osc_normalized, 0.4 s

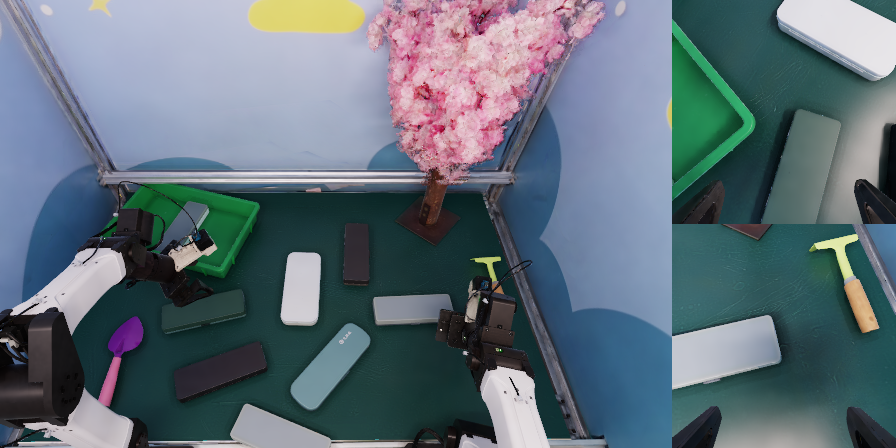R 253 -357 101, 65 -14 -75, -20 -98 0, 92. L 354 237 129, 34 -48 -81, -84 -54 -3, 92. Camera -132 -54 891, 65 -2 -76, -1 -100 2

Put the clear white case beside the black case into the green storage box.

[0.000, 0.000, 0.000, 0.000, 0.000, 0.000, -1.00, -0.251, -0.144, -0.040, -0.004, 0.003, -0.181, -1.00]
